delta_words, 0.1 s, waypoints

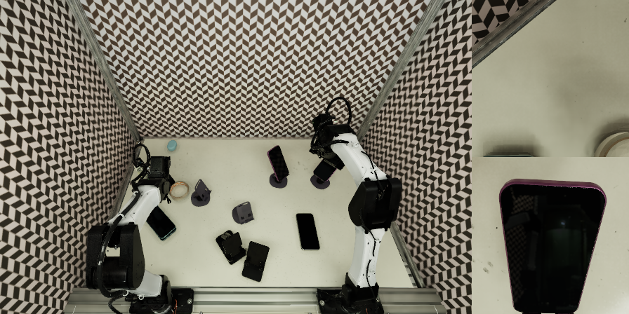R 379 734 587, 40 86 31, 69 -6 -72, 93. L -328 770 481, -49 73 49, 71 1 70, 93. Camera 905, 0 78 63, 100 0 0

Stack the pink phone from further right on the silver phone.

R right 9 up 18 away 11 tipaway 5 cw 2 tipright 1 open 1 L tipaway 0 open 1
